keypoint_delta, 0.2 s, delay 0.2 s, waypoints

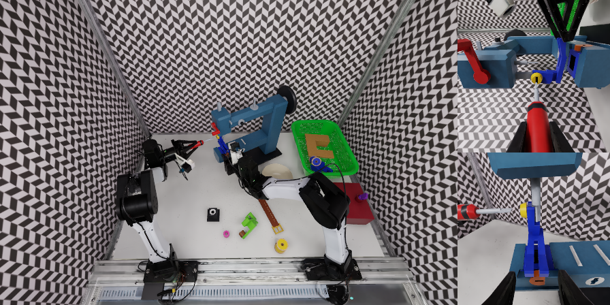R -11 703 556, -45 18 88, 89 1 45, 49. L -162 657 574, 88 -1 47, 0 100 1, 21. Camera 884, -1 78 63, 100 2 0

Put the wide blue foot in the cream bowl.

R500495502505493504497496499 L501500500500479498500522499
